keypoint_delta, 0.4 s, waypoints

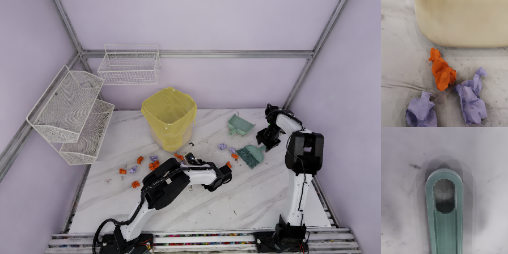R 404 859 575, 0 100 1, 51 1 -86, 51. L 7 844 453, -51 46 73, 77 -13 62, 48. Camera 893, 1 77 63, 100 -1 0

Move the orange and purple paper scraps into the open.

R500500500498500504502500496 L496486507515533487495490503
